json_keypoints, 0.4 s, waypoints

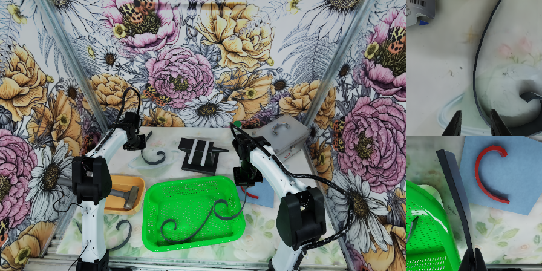R 302 -213 137, -1 -3 -100, 4 -100 3, 4. L 544 286 80, 40 6 -91, 16 -99 0, 31. Camera -117 -58 877, 68 2 -73, 2 -100 -1
{"right": {"points": [302.9, -209.0, 257.3, 301.3, -201.1, 137.0, 302.2, -224.8, 137.7]}, "left": {"points": [495.9, 278.9, 190.1, 548.0, 261.3, 80.5, 540.0, 311.5, 80.4]}}

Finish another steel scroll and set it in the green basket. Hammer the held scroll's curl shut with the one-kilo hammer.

{"right": {"points": [283.3, -128.6, 276.0, 278.8, -120.8, 155.9, 293.3, -134.6, 156.2]}, "left": {"points": [495.4, 278.5, 192.2, 547.8, 260.7, 82.8, 540.1, 310.2, 82.5]}}
